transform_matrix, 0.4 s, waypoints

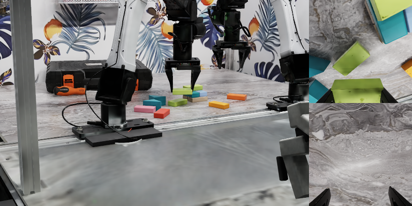R 363 -312 83, 0 0 -100, -24 -97 0, 81. L 176 4 60, 1 -1 -100, -43 -90 1, 59. Camera -1104 759 360, 87 -45 -23, -46 -89 0
right matrix: 0.970 -0.245 0.000 0.363 -0.245 -0.970 -0.001 -0.312 0.000 0.001 -1.000 0.083; gripper: 0.081
left matrix: 0.905 -0.426 0.005 0.176 -0.426 -0.905 -0.012 0.004 0.010 0.008 -1.000 0.060; gripper: 0.059

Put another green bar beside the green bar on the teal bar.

right matrix: 0.970 -0.245 -0.001 0.363 -0.245 -0.970 -0.001 -0.312 -0.001 0.002 -1.000 0.083
left matrix: 1.000 -0.006 -0.007 0.215 -0.006 -1.000 -0.007 -0.082 -0.007 0.007 -1.000 0.074; gripper: 0.049
